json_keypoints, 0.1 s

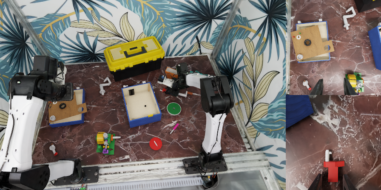R 448 -194 17, 31 42 -85, 89 -44 11, 34. L 273 285 302, 47 1 -88, 0 -100 -1, 34. Camera -139 -7 882, 55 -3 -84, -8 -100 -1
{"right": {"points": [410.5, -244.5, 118.8, 423.5, -182.0, 13.6, 472.1, -205.7, 19.7]}, "left": {"points": [215.8, 284.1, 408.0, 272.8, 258.3, 302.1, 272.7, 312.1, 302.6]}}

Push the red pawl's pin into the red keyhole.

{"right": {"points": [411.2, -244.7, 120.6, 425.0, -182.1, 15.6, 473.1, -205.7, 21.8]}, "left": {"points": [215.9, 284.1, 408.1, 272.9, 258.3, 302.2, 272.8, 312.1, 302.7]}}
